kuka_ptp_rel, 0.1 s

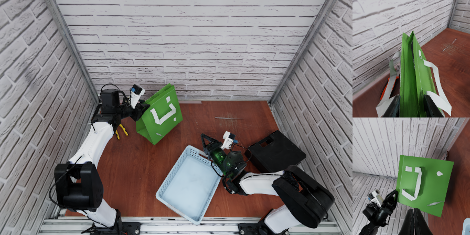R joints 38 90 25 68 6 82, 344 -64 197, 85 52 5, 12 -9 -99, 0. L joints 1 93 78 -14 37 24, 472 206 269, 70 -60 -39, -68 -73 -9, 30. Camera -103 59 886, 63 0 -78, 1 -100 1

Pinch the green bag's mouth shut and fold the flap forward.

L: PTP_REL {A1 1.32, A2 2.12, A3 1.80, A4 -0.66, A5 1.92, A6 -1.03}
L: GRIP(19.5)
